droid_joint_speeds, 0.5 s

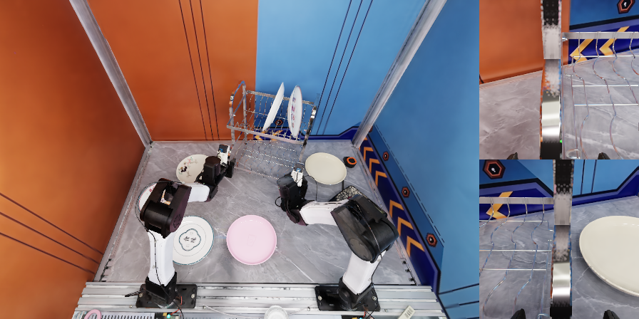R joints 32 105 46 32 49 20, 430 -183 122, 90 -34 -29, -35 -94 2, 50. L joints -20 119 63 38 0 -1, 531 111 118, 90 -32 -30, -34 -94 0, 50. Camera -114 35 889, 64 3 -77, 1 -100 -2

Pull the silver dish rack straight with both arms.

[0.00, 0.00, 0.00, 0.01, 0.00, 0.00, 1.00, 0.00, 0.00, 0.00, 0.00, 0.01, 0.00, 1.00]
